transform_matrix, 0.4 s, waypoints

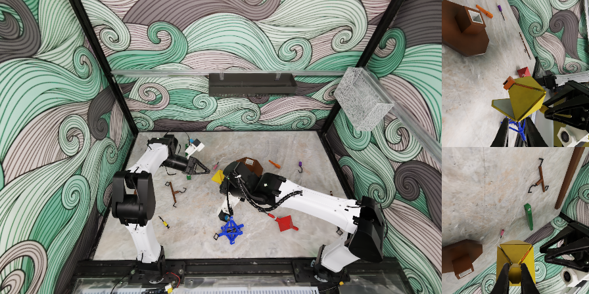R 251 58 193, 47 47 -75, 10 81 57, 13. L 327 127 189, -8 -91 -40, -49 -32 81, 20. Camera -135 75 876, 65 -1 -76, -1 -100 1
right matrix: -0.875 0.098 0.473 0.251 0.344 0.814 0.467 0.058 -0.339 0.572 -0.747 0.193; gripper: 0.013
left matrix: 0.867 -0.493 -0.078 0.327 -0.263 -0.317 -0.911 0.127 0.424 0.810 -0.405 0.189; gripper: 0.020

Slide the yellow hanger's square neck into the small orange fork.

right matrix: -0.802 0.308 0.512 0.268 0.574 0.634 0.518 0.064 -0.165 0.710 -0.685 0.189; gripper: 0.000
left matrix: 0.830 -0.547 -0.112 0.317 -0.345 -0.346 -0.872 0.133 0.439 0.762 -0.476 0.174; gripper: 0.021
